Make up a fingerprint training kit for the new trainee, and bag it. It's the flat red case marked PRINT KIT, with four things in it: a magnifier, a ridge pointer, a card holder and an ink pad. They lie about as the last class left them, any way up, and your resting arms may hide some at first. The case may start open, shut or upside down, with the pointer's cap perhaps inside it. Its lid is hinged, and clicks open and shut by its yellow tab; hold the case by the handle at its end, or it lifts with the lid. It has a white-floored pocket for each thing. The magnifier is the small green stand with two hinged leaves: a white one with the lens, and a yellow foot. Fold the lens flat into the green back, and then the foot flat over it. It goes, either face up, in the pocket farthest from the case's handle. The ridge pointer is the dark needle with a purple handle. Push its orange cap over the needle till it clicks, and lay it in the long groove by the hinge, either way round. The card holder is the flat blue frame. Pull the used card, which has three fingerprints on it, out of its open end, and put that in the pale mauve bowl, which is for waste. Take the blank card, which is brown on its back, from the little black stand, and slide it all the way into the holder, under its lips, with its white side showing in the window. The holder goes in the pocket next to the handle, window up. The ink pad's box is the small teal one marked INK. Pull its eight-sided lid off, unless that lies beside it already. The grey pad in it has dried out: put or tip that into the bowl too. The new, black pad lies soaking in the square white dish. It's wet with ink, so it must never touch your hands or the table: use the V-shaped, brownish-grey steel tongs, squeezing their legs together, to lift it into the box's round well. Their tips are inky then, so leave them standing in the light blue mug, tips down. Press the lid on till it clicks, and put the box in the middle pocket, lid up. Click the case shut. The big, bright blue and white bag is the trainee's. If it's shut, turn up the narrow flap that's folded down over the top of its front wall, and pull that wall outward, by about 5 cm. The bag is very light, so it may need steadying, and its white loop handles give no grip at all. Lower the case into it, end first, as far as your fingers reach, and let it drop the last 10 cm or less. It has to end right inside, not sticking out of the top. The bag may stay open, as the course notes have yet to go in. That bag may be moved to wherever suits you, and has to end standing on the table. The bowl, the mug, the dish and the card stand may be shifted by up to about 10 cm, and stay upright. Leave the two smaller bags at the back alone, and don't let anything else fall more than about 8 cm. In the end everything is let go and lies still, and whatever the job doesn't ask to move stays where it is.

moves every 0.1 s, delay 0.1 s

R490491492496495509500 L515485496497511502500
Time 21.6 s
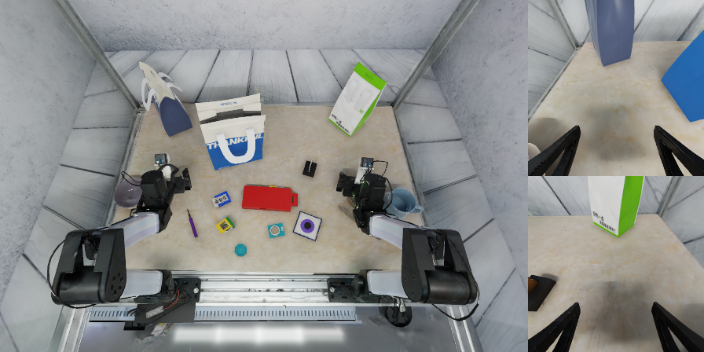C565 R582699345511554584599498488091 L416696349490552585599505509092

R479482484492489518500 L530470491495523504500
R471472478490485526492 L542463489494532506500
R465467477488483531492 L549464489494538507500
R460473473485481533492 L554486484490541507500
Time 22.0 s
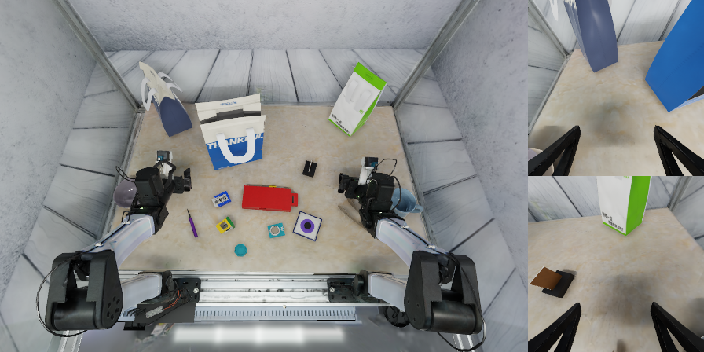C565 R578693341497558582599512496086 L422687347502553585599509492092

R457479467481479535500 L555502479486542508500
R455479464481479535494 L556505477487543508500
R455475464482478536495 L555500478489543507500
R455470464483478536493 L554500479490543507500
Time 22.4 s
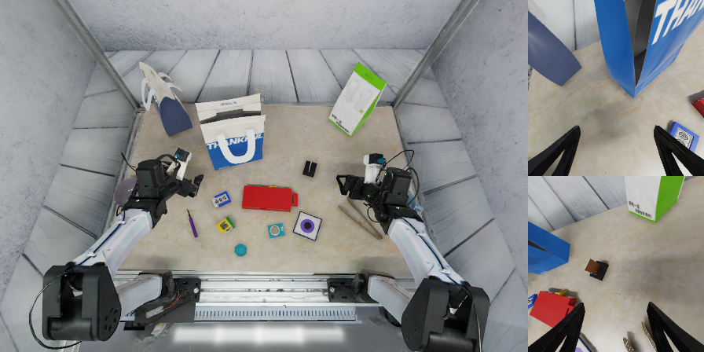C565 R568685334465562570591542508078 L437685343528563572588513454092

R456466465484479536500 L553501477489542506500
R456463465484479536494 L553501476489542506500
R457463464484479536500 L552500475490542506500
R459463464484479537494 L550502474490542506500
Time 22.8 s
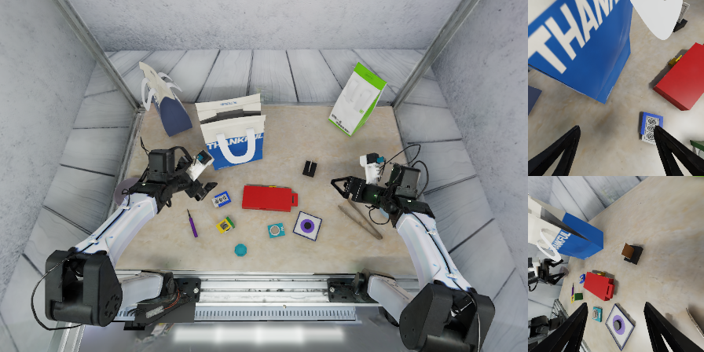C565 R557676326435555553570569515070 L452685339548572550562514422092

R460461464485479537500 L548504472489541505500
R461459465486479537494 L544516472489539505500
R462455466486480537500 L541526472489537504500
R463453466487480537494 L537542472490534504500
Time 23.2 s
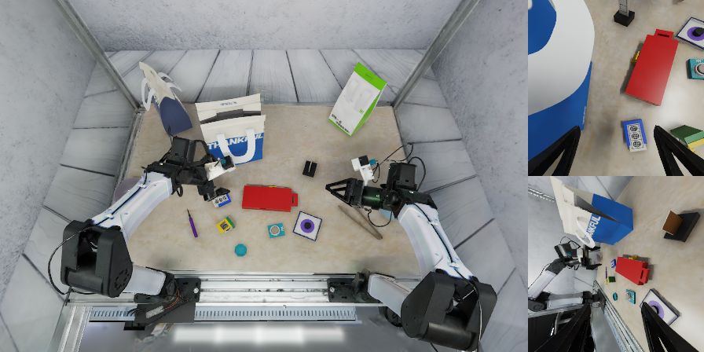C565 R546668317412536532542590512063 L467688335556579523526510404092

R464452466487480537500 L535550475491533503500
R476461476491486528500 L525533482494523501500
R487471486495493520500 L515512490497514498500
R496478493498498512500 L508494496500507496500
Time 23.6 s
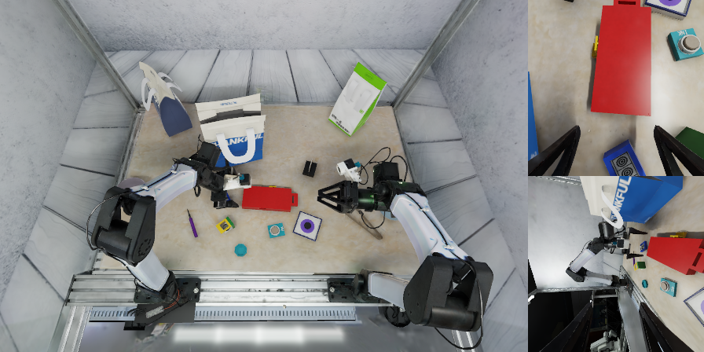C565 R537661309402514513515599507059 L475704329554584500499500400092

R498482496500499509500 L506490499500504496500
R498486498500499507500 L506491498499503496500
R498487498500499506500 L505492497499502496500
R499490499500499504500 L504493497498502497500
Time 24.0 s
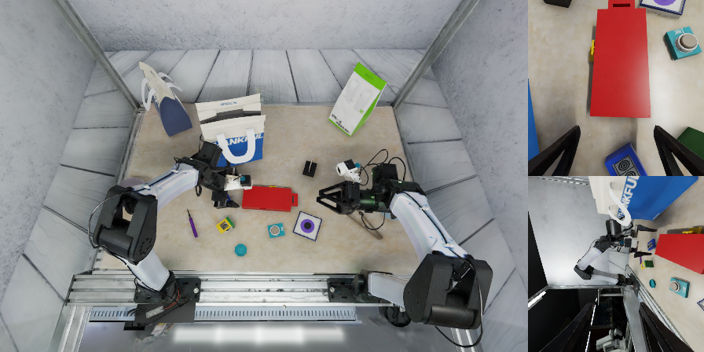C565 R536657308401507512507600506059 L476703329555583499494502400092

R499494500 L502496496
R499497500 L501497498
hold
hold
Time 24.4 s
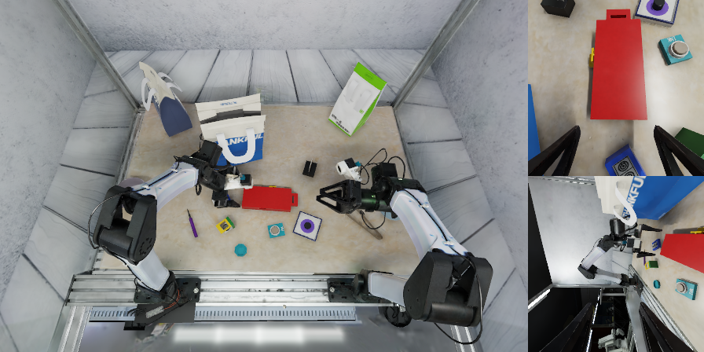C565 R536655308401504511505600506059 L477702328557582497493501400092

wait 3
L501503501
L503506500
L504509501501501500500
L503510500
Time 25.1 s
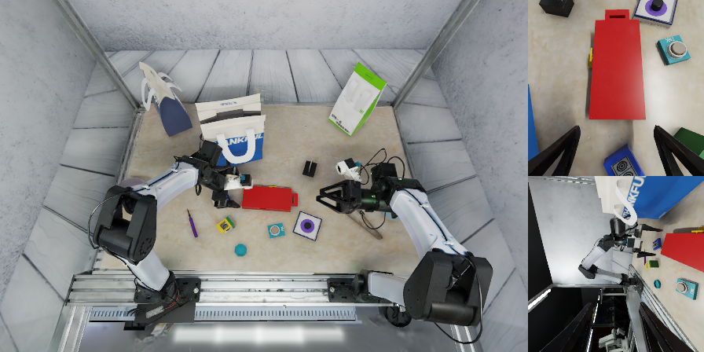C565 R536655308401504511505600506059 L477702328557582496493501400092

L503510499
L502509498
L501508497
L500508497
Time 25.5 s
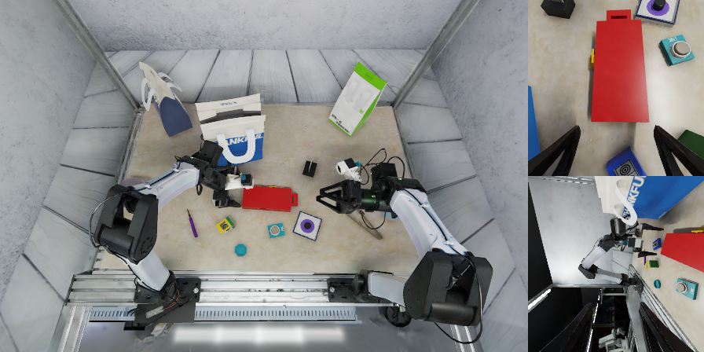C565 R536655308401504511505600506059 L478702329557582497492502400092

L500508496
L500508496
L499506496
L499503498
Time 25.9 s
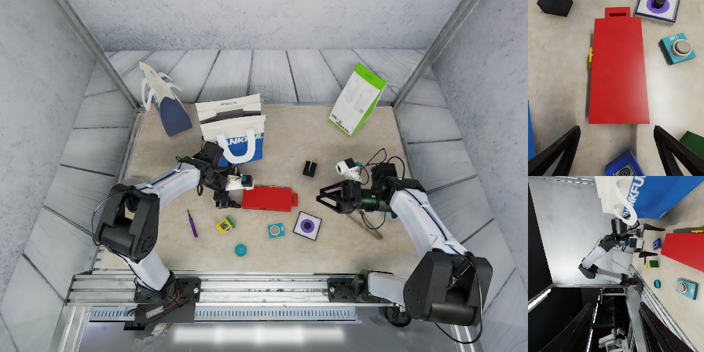C565 R536655308401504511505600506059 L478704328557582496492501400092

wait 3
L501502500
L503505500
L505507500
L505508500
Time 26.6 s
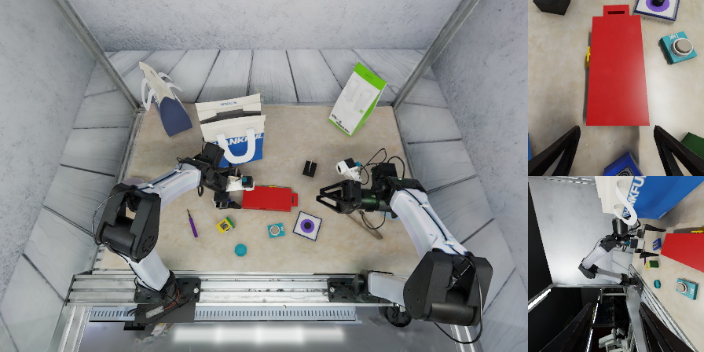C565 R536655308401504511505600506059 L479705328557582496491501400092

L506508501
L506508501
L506508501
L505508501
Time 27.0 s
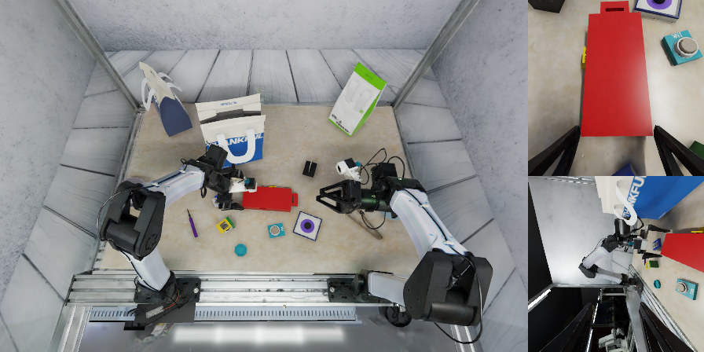C565 R536655308401504511505600506059 L480707327557582496491501400092

L504508502
L504508502
L504508502
L502506502
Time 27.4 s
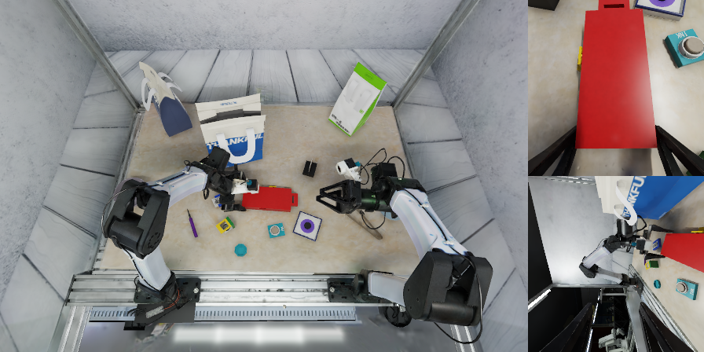C565 R536655308401504511505600506059 L482709327558582495491501400092

L500504503
L499502503
L499501502
L499501502
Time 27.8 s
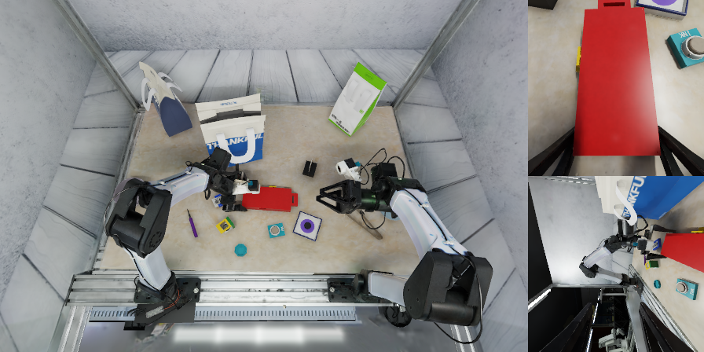C565 R536655308401504511505600506059 L483710327558581495491501400092

L498501502
L498501502
L499501501
hold
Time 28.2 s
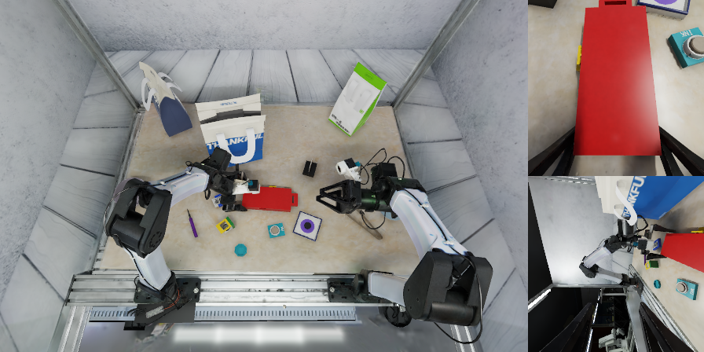C565 R536655308401504511505600506059 L483710327557582496492501400092

hold
L500500500500500500460
L500500500500500500460
L500500500500501500460
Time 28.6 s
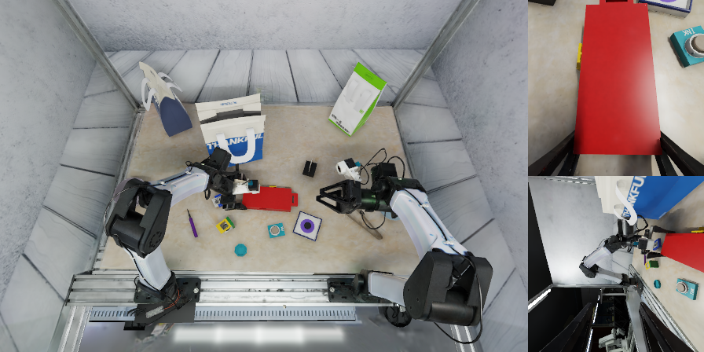C565 R536655308401504511505600506059 L483711328557582496492501400082

L500500500500501500460
L500500500500500500460
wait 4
L500489500
L500477500
L500466501
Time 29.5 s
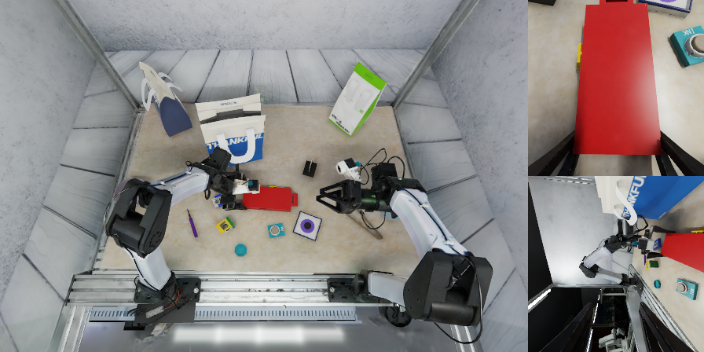C565 R536655308401504511505600506059 L483710327557582496492500400082

L501456502
L500449502511503494490
L500444502520505489490
R495500497499498498500 L498443501530508484490
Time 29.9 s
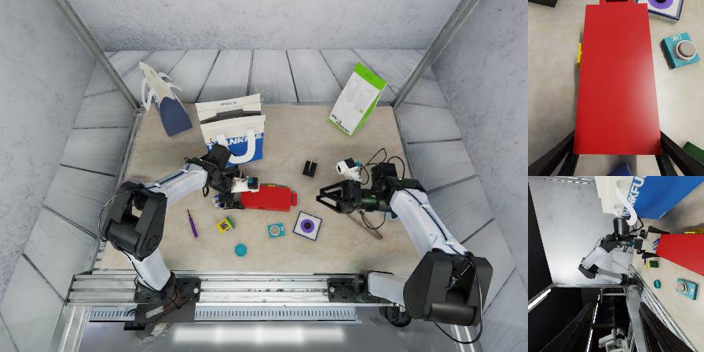C565 R536655308401504511505600506059 L481704326554584496492500400082

R491500493498496496500 L497447499535510481490
R487500490497495494500 L497450503538510479490
R486499488498495492500 L500447507541511477490
R486500488498497491500 L503442509543513476490
